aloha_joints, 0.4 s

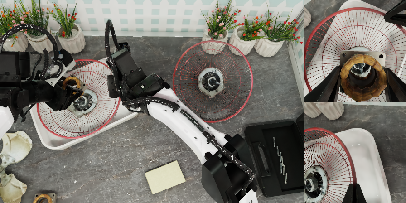R joints 39 139 126 -36 5 26, 497 78 122, 56 34 -76, 26 -94 -23, 5. L joints -3 102 80 -32 29 29, 453 209 168, 49 -49 -72, -66 -74 6, 58. Camera 72 1 867, 43 -3 -90, -2 -100 2
[-0.050, 1.776, 1.403, -0.562, 0.507, 0.514, 0.63, 0.679, 2.419, 2.204, -0.636, 0.081, 0.452, 0.05]

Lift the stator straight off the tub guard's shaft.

[-0.043, 1.764, 1.468, -0.684, 0.512, 0.517, 0.49, 0.679, 2.419, 2.204, -0.636, 0.081, 0.452, 0.04]
